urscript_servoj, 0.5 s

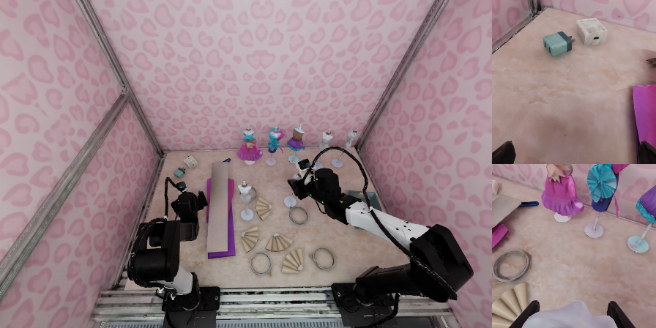R joints 27 81 47 7 0 0, 387 -107 183, 79 40 -46, 45 -89 0, 50. L joints 2 90 24 38 -13 -11, 385 358 74, 84 26 -47, 34 -94 8, 93. Camera -105 90 878, 64 1 -77, -2 -100 -2
servoj([0.4747, 1.4168, 0.8280, 0.1197, 0.0015, 0.0031]) # right
rq_move(117) # right
servoj([0.0428, 1.5704, 0.4205, 0.6682, -0.2263, -0.1993]) # left
rq_move(0) # left

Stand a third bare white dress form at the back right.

rq_move(162) # right
